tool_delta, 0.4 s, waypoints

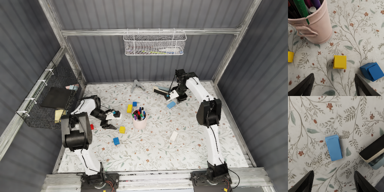R 221 799 625, -16 98 10, -42 -16 89, 68. L -188 799 432, 65 76 -5, -13 4 -99, 68. Camera 889, -1 77 63, 100 1 0

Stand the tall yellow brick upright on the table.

R508503508502494481499 L507509502494503498499
